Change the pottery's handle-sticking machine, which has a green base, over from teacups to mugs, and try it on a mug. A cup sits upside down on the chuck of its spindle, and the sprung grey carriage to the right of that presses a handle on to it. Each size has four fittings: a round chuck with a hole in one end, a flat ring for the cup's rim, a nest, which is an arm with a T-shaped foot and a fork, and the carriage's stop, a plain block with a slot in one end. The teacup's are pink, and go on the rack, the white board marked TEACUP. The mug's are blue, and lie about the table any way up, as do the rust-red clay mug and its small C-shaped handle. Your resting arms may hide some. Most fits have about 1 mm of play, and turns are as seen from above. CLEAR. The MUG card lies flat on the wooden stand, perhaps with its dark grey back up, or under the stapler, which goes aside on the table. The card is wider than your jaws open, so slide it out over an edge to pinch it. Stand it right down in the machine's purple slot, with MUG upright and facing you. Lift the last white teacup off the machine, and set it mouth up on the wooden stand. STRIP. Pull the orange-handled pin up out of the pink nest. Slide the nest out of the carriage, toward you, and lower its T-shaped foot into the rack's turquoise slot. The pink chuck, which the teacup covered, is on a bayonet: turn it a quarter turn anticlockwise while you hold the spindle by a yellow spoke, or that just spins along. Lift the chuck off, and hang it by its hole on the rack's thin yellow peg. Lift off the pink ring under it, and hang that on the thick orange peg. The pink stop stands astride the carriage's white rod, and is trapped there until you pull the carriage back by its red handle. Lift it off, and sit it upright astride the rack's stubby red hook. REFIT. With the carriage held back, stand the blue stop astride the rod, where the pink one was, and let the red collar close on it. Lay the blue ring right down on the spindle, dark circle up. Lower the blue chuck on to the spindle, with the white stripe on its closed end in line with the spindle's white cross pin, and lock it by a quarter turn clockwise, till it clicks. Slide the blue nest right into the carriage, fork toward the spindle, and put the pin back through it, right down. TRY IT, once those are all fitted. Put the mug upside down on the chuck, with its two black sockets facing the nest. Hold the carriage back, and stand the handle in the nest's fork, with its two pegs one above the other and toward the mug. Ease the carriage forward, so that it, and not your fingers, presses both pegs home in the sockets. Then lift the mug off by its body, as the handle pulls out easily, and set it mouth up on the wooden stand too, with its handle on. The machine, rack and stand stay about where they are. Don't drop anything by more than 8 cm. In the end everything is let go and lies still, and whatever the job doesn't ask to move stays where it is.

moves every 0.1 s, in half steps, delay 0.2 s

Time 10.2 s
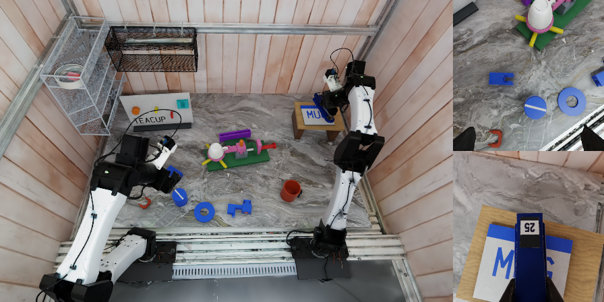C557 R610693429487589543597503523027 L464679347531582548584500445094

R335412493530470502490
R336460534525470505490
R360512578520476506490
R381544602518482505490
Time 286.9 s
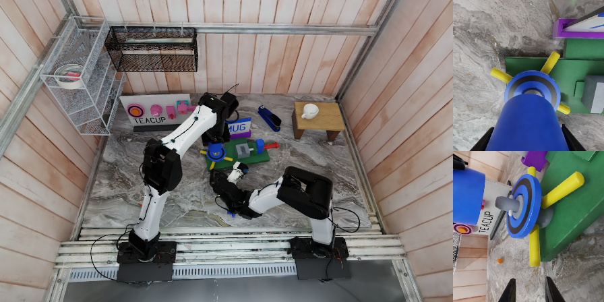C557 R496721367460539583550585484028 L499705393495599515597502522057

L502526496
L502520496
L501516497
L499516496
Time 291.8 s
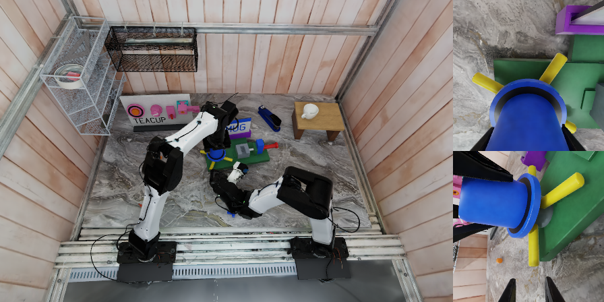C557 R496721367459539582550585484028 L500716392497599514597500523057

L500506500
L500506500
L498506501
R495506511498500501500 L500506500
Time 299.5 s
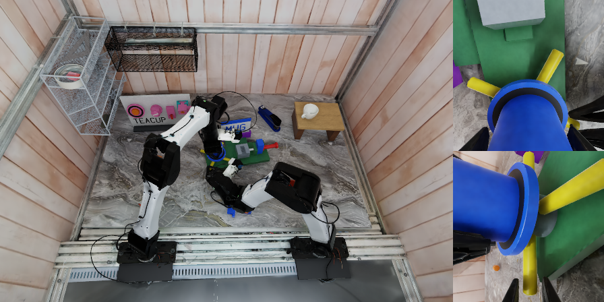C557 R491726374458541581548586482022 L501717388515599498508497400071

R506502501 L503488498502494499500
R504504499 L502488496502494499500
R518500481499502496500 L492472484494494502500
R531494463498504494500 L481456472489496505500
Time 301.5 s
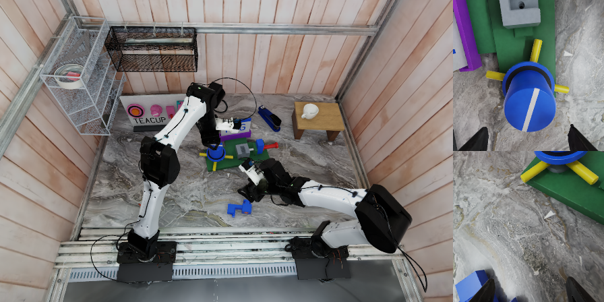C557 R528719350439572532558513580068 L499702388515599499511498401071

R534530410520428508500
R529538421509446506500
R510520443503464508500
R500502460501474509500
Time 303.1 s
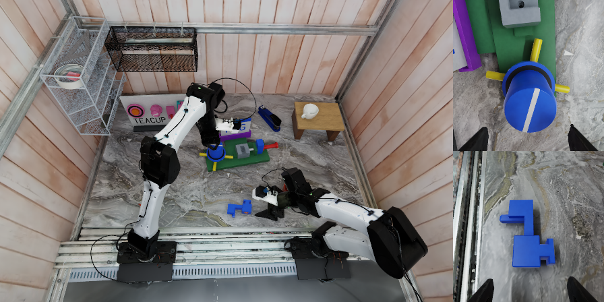C557 R538725333426567507511501599069 L499702388515599499510498401071

R498498504
R498498504
R498498504
R499498506
R499498506
R501498504
R499498503
R498498504
R499498503
R501498504
R501498504
R489506505503504501500
R480512506503506501500
R471524507503506501500
R470534505500506500500
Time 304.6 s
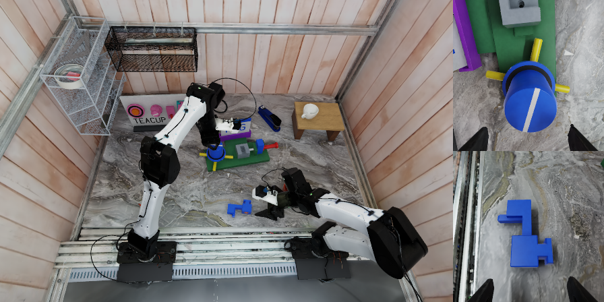C557 R537724334426566509512499599069 L499702388515599499510498401071

R481532503497506499500
R482526505500506500500
R483522504
R484524498
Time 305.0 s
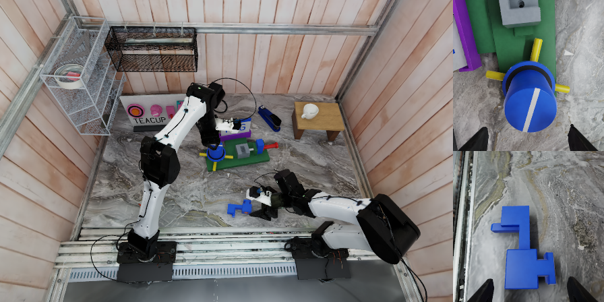C557 R533728335426567511513499599069 L499702388515599499510498401071

R488524496
R491522497
R491522497
R492522496
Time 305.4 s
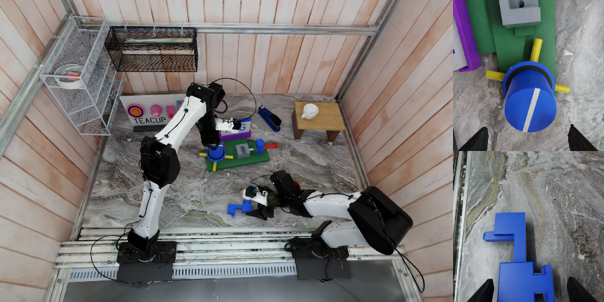C557 R530730336426567511514498599069 L499702388515599499510498401071

R491522494
R496518493
R498514494
R503510493
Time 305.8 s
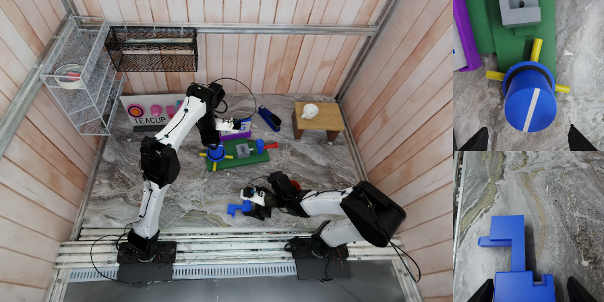C557 R528732336426567512514498599069 L499702388515599499510498401071

R503510491
R505512489
R505512489
R505512489
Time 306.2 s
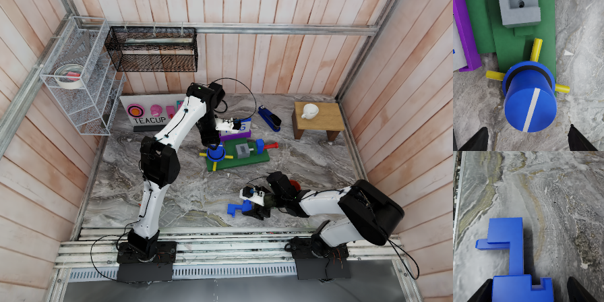C557 R528732337426566512515498599069 L499702388515599499510498401071

R504512492
R502508496
hold
hold
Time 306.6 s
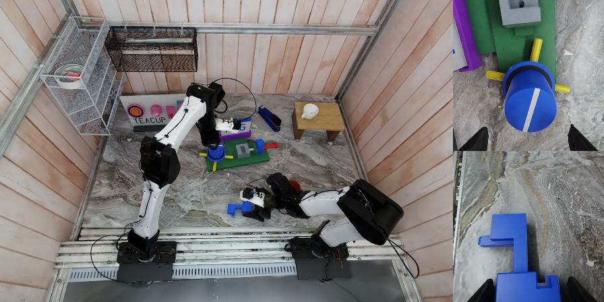C557 R528733336427567512515499599069 L499702388515599499510498401071

hold
R502500499500500500460
R502500499498500501460
R502500499500500500460
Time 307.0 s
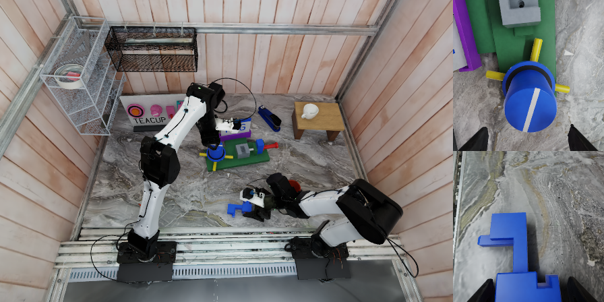C557 R528733336427567512515499599060 L499702388515599499510498401071

R502500499500500500460
R502500499498500501460
R502500499498500501460
hold
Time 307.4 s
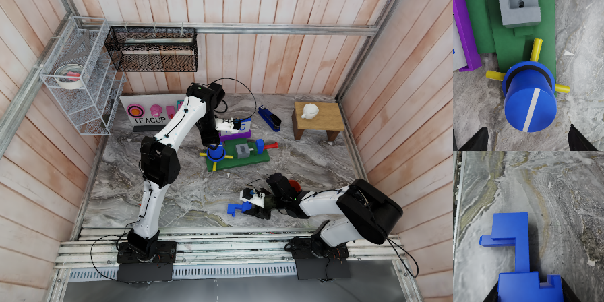C557 R528733336426567512515499599048 L499702388515599499510498401071

hold
hold
hold
hold
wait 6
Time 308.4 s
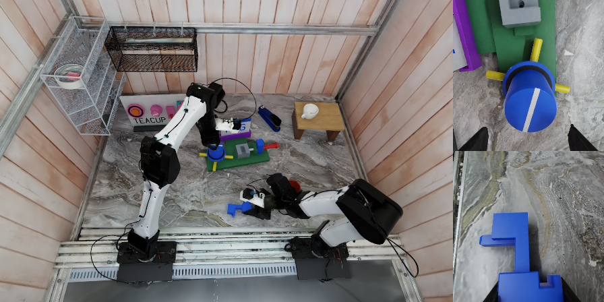C557 R528733335426566511514499599048 L499702388515599499510498401072

hold
R509498489493500493490
R520496480486500485490
R518474481484502487490 L520484494506520487496
R511452488486504490490 L541468490510540475500
R494416506482514502490 L559434478520558461490
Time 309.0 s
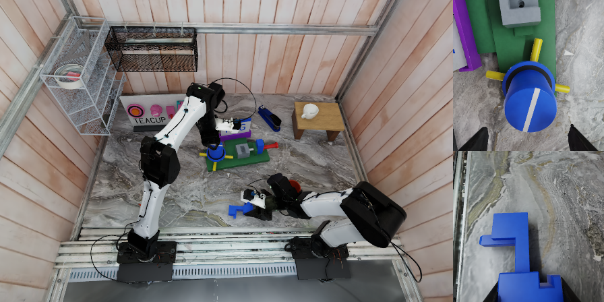C557 R530733333429570508514504599048 L499702388515599499509498400071

R483388521479522512490 L574402471527570451492
R481378548462542518490 L582368461539580443487
R485378565447556521490 L590350455546588439490
R496380582434568524490 L591346450556590439486
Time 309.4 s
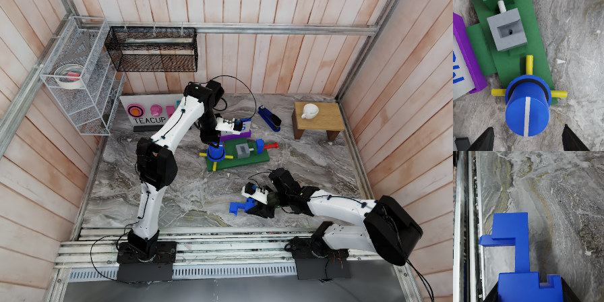C557 R530722333428569507521512597048 L504695386529596501487505401059

R500380584427572527490 L589344449563588439490
R508376585429570530490 L576364448564580444495
R514376584430568532490 L564388444560572449500
R519380576442560531490 L546440446544558461500
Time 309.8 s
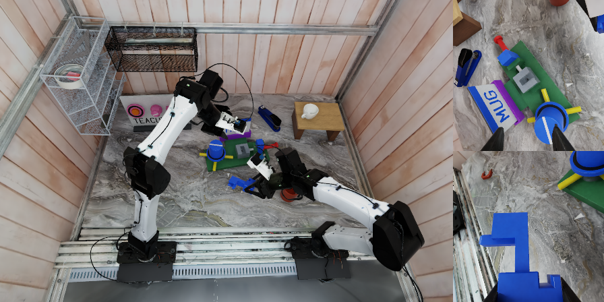C557 R529704346424563514548542577048 L513674379555583508456537418043

R521386568450552530490 L534476449533546471500
R516406554466538525490 L523504459520534480500
R514420546478528521490 L516514463513524484500
R506446527490516514490 L518500476510516486500
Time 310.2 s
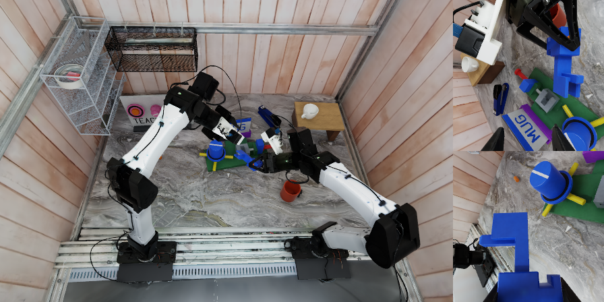C557 R533687358421557522560567543048 L516668371569572507445558440043

R500462519497508509490 L519486485508512487500
R496470512502502506490 L520474494508510487500
R496470512505502504490 L516476492507508488500
R495468515509502503490 L515478490505508489500
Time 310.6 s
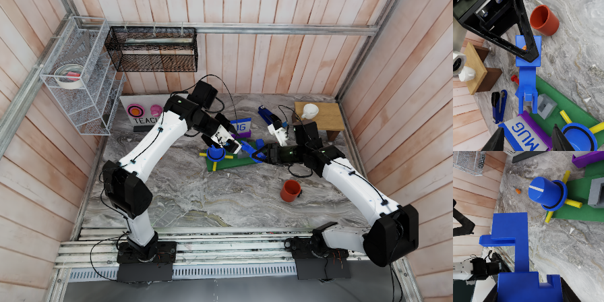C557 R534683361420555523560574530048 L516672368570571505443560444043

R497466517512500504490 L515478490503508491500
R497470517512500504490 L512482490502506492500
R498480511508500502490 L508488495501504494500
R498490508507500500490 L503492498
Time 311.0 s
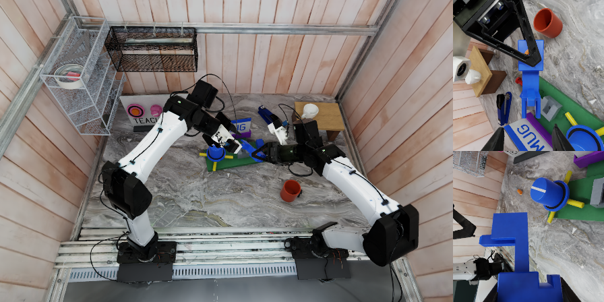C557 R534680362419554524559575530048 L518670367573569504444563447043

R499496506 L502494499
R501498504
hold
hold
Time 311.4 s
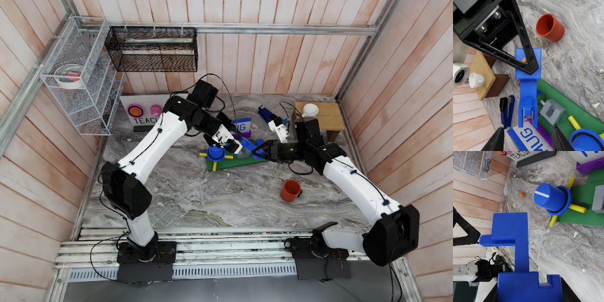C557 R534679363419553525559575531048 L518669367574567504444564448043

hold
hold
hold
L514510500
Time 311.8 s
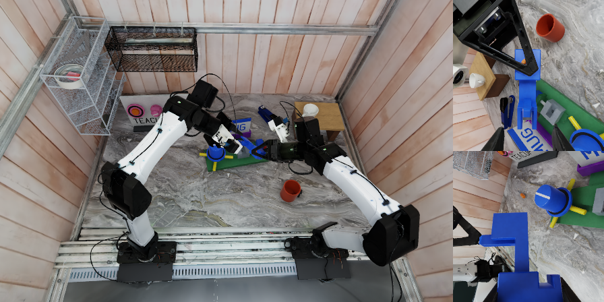C557 R534679363419553525558575532048 L518669367574567504444565448043

L531520499
L543534500
L544548505497494502500
L530546514498492504500
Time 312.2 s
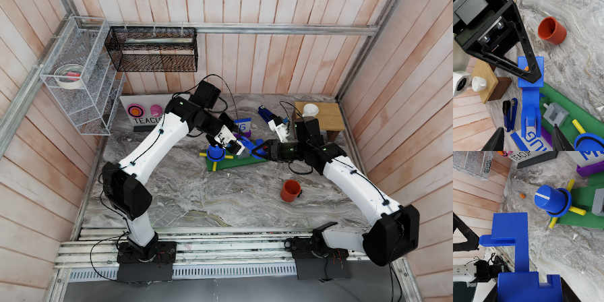C557 R534679363419553526559574532048 L521669365575566503444566450043

L525544520498490504500
L520542523498490504500
L520548520496492505500
L515546519494492506500
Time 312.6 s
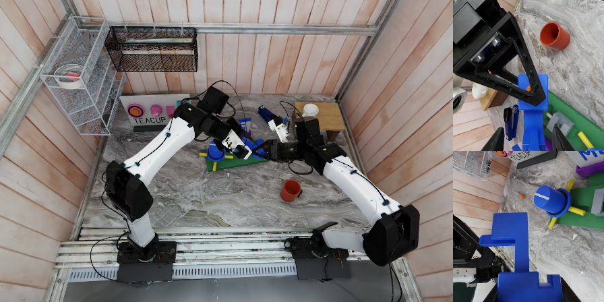C557 R534679363419553526559574532048 L527672364576565504445568451043

L515546519494492509500
L514548517494492509500
L514552517494494509500
L511548517494494509500
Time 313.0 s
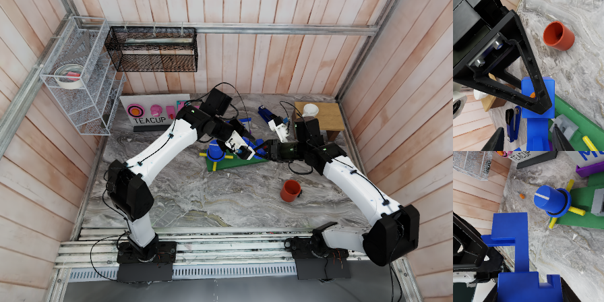C557 R534679363419553526559574532048 L529673365576564504445568451043

L509548518494492509500
L511550517494492509500
L509546513493494507500
L506546513493494507500
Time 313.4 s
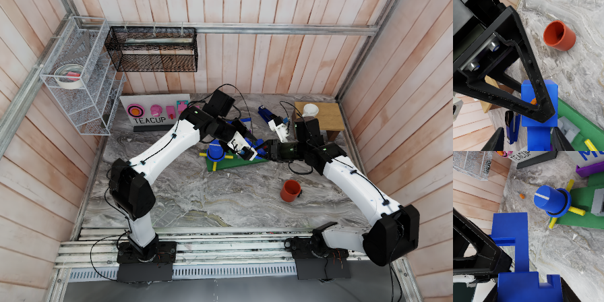C557 R534679363419553526559574532048 L531674365576564504445568451043

L505544511491494508500
L505544511491494508500
L504542509491496508500
L504540509493496507500
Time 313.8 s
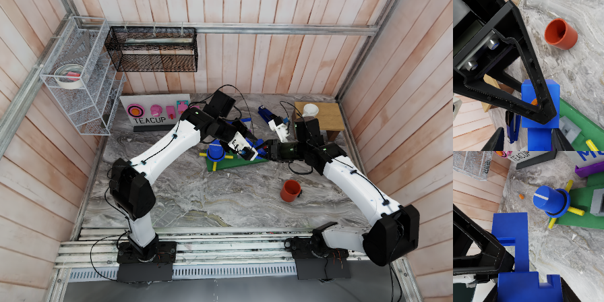C557 R534679363419553526559574532048 L531675366576564505446568451043

L501536509493496507500
L499522506496496505500
L499506506
hold
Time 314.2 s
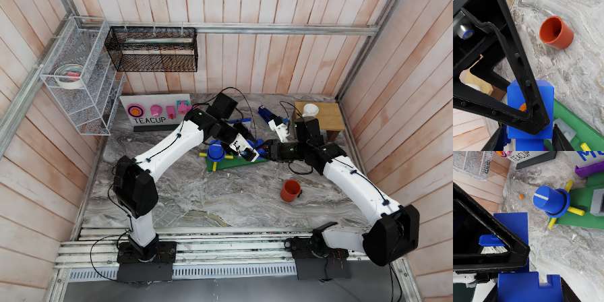C557 R534679363419553526559574532048 L532679366575567504444565448043

hold
hold
L500498500500500500460
L500498500500500500460
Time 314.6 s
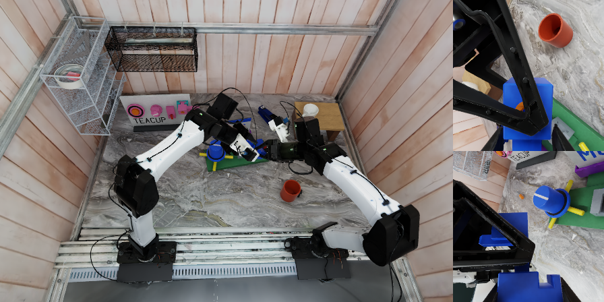C557 R534679363419553526559574532048 L532680367574567504444564447043

L500498500500500500479
L500498500500500500480
L500498500500500500480
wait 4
R499500498498500501517
R499500498498500501517
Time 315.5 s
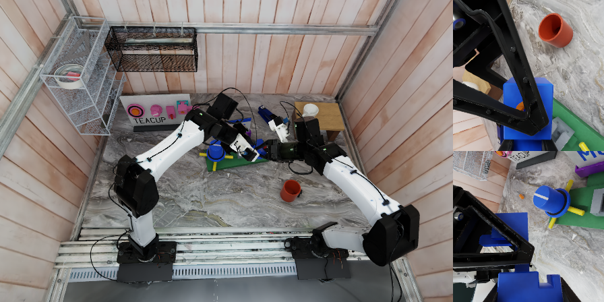C557 R534679363419553526559574532048 L532680367574567504444564447022

R499500498498500501515
L500494500
R503506501 L502492499
R503506501 L503492501
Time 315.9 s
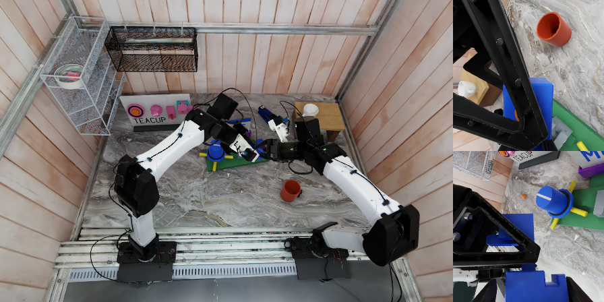C557 R533678363418552526558575533063 L531681367573568504444563447022

R515504486495498496500 L503492501
R526502471492494496500 L503492501
R542488470493494497500 L492488498499496498490
R551472471499496498500 L480486499496492501490
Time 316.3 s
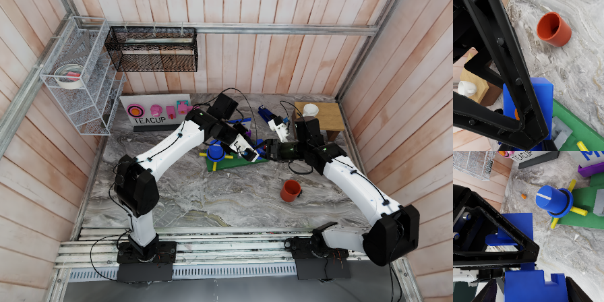C557 R534679363419552525558575532063 L531681367573568504444564447022

R546462482504498499500 L461496480486480504490
R538456489507500500500 L445504460478470507490
R521468491 L418526437467454515490
R511482491 L403540425459444517490
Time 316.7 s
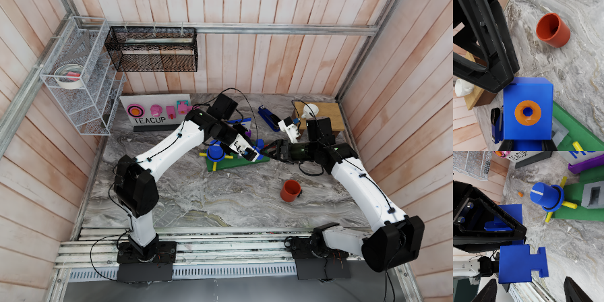C557 R542676361419553526559575530063 L530681365572569504445560442022

R502492489 L403568430450432523490
R502492492 L408590436445424529490
R500492493 L434600472444418532490
R501490494 L456600498447416535490
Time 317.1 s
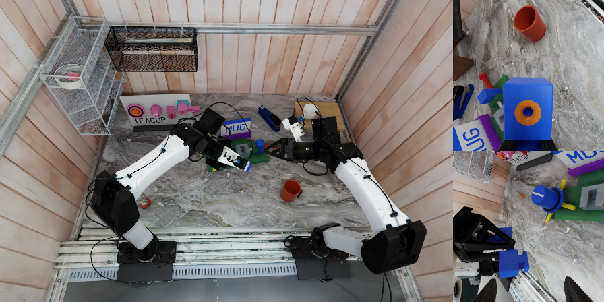C557 R544674361419553527559575530063 L517687354564576507459542419022

R499490496 L493594543454418532490
R501490497 L520602573458420535490
R500496500 L544596596468432531490
R500498500 L555582602478444524490
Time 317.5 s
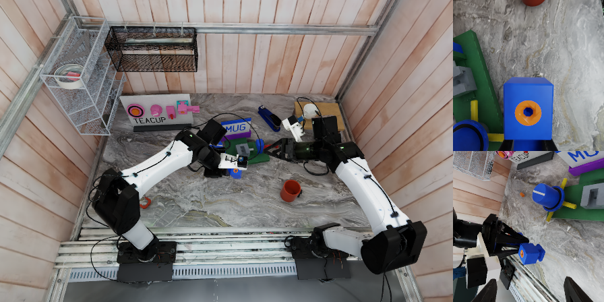C557 R544673360419553526559575531063 L514702355547588506490513401022

L545566587488460518490
L533556572490474514490
L508542552493482512490
L494532545497488509490
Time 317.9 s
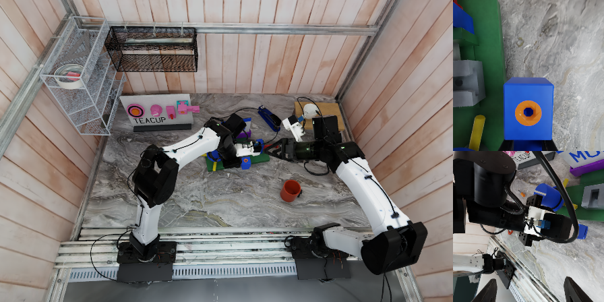C557 R544672360419553526559574532063 L524715372536593506515501401022

L482520524498492508490
L479512516499494506490
L483510507499498506490
L487510502499498506490
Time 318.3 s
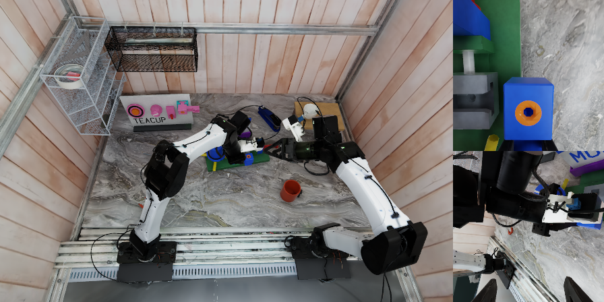C557 R544672360419553526559574532063 L527719378534594506520499402022

L488510500499500506490
L488508500499500506490
L488508500
L489508502
L494506502
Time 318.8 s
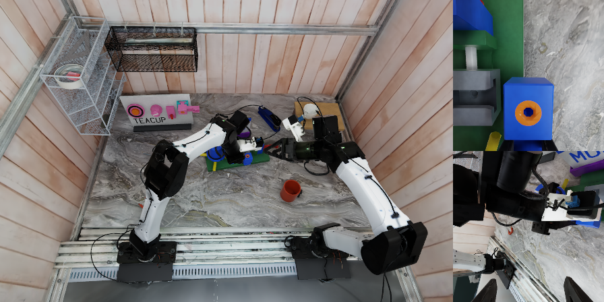C557 R544672360419553526559574532063 L526720378533594506520499402022

L496504501
hold
hold
hold
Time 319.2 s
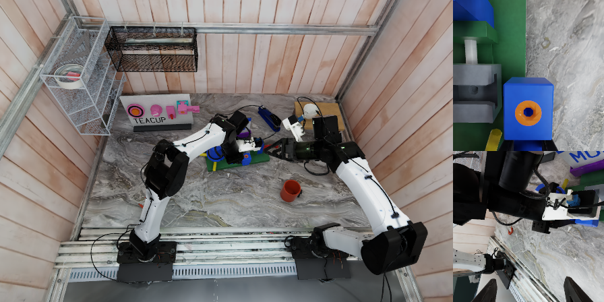C557 R544672360419553526559574532063 L525720379531595506521499402022

L502498503502500499490
L503494508502500496490
L502496513
L501496516
L503496519
L505496518
L505496511
L503496505
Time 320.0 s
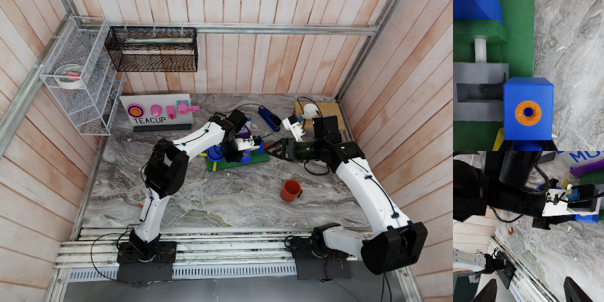C557 R544672360419553526559574532063 L524720381532595507522500402022

L504496499
L504496499
L504496499
L504496499
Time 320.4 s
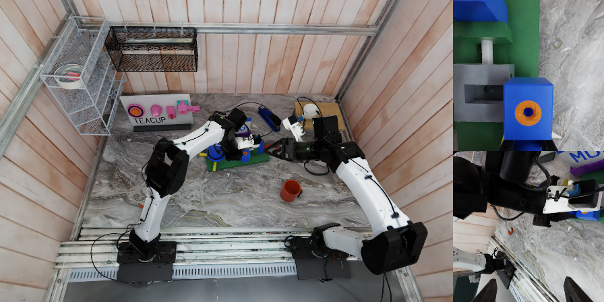C557 R544672360419553526559575532063 L524720382532595507521501402022

L506496498
L504498499
L503500498
hold
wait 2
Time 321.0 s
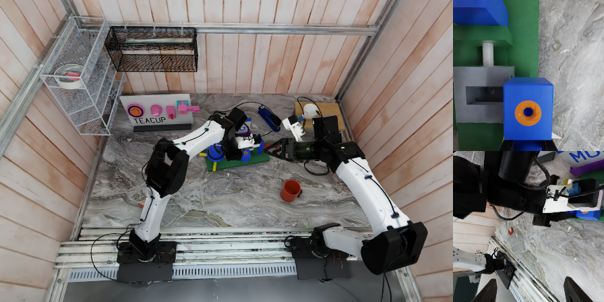C557 R544672360419553526559575532063 L525720382533594507521500402022

hold
L499500503
L499500506
L498500508
L498500508
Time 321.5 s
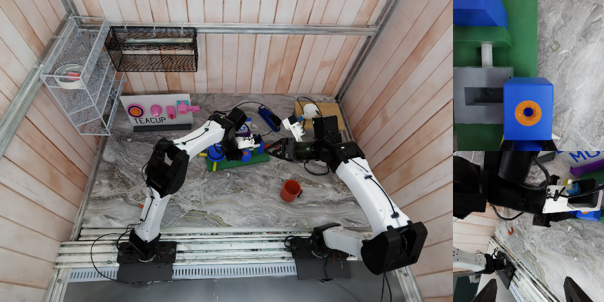C557 R544672360419553526559575532063 L525720382533594507521500402022

L499498506
hold
hold
hold
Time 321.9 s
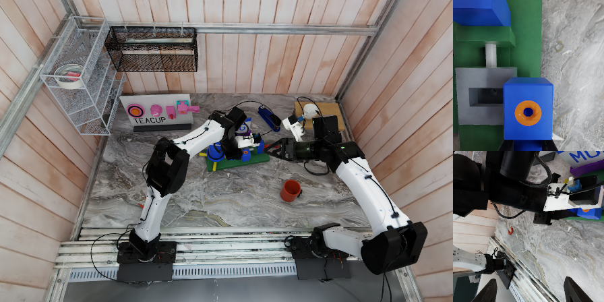C557 R544672360419553526559575532063 L525720383533594507521500402022

L498496504
L496496508
L495498515503498501490
L495500518
L495500522
L495500525504498502490
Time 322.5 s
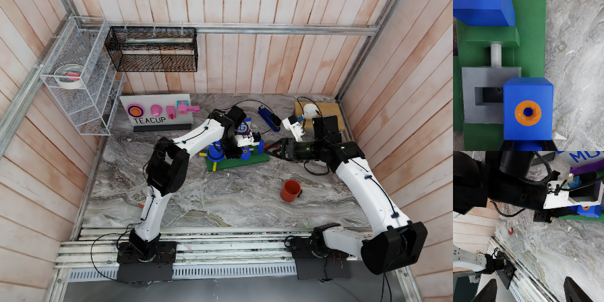C557 R544672360419553526559575532063 L524720385533594507522500402022

L496500519
L496500519
L496500519
L495500522
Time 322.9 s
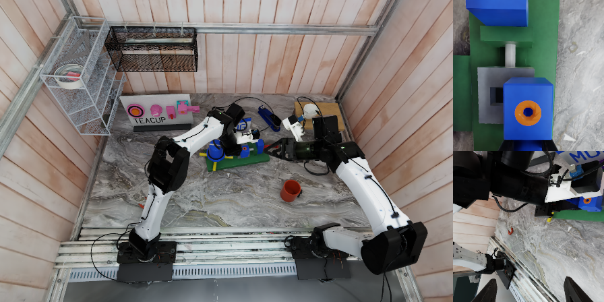C557 R544672360419553526559575532063 L524720388533594508522500403022

L495500525
L495500522
L495500522
L497500517
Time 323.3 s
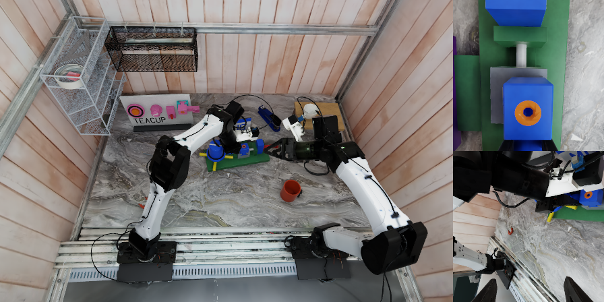C557 R544672360419553526559575532063 L523720391533594508523501403022

L499500510
L498500508
L498500508
L498500508
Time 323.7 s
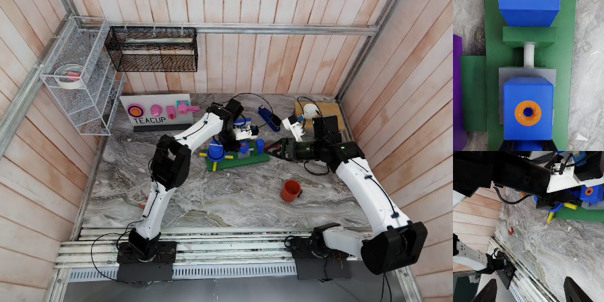C557 R544672360419553526559575532063 L523720392533594508522500402022

L498500508
L500500507
L500500507
L500500507
L499500506
L499500506
L499500506
L499500506
L499500506
L499500506
L501500504
L501500504
L501500504
L501500504
L501500504
L501500504
L501500504
L501500504
L501500504
L501500504
L501500504
L501500504502500499516
L501500504502500499516
L499500503502500499514
L498502489
L500502488
